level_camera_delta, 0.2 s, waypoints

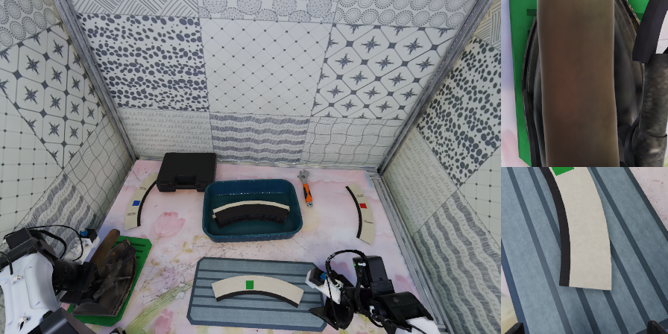R 204 738 208, -58 77 27, 43 1 90, 79. L -428 705 242, 3 97 24, 100 -1 -8, 33. Camera 820, 2 72 69, 100 -2 0

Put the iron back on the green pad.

R500500500500500500499 L500500500500500500467
